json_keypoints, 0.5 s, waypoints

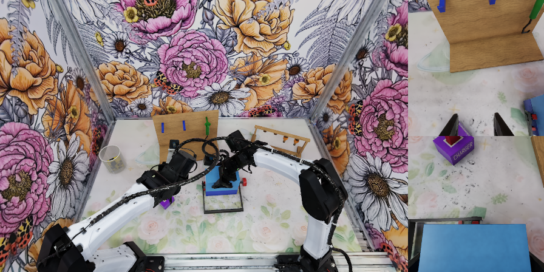R 309 17 104, -3 64 -76, 100 5 0, 91. L 298 169 199, 76 7 -64, 2 -100 -9, 34. Camera -134 67 880, 65 -1 -76, -1 -100 0
{"right": {"points": [313.4, -60.6, 195.8, 253.8, 13.8, 104.1, 364.9, 19.5, 104.0]}, "left": {"points": [206.4, 160.7, 276.6, 298.3, 142.2, 197.0, 297.2, 196.3, 201.6]}}

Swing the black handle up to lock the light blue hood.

{"right": {"points": [307.3, -62.8, 236.9, 248.1, 11.3, 144.3, 360.5, 17.0, 145.4]}, "left": {"points": [206.5, 160.7, 276.4, 298.3, 142.4, 196.8, 297.2, 196.0, 201.4]}}
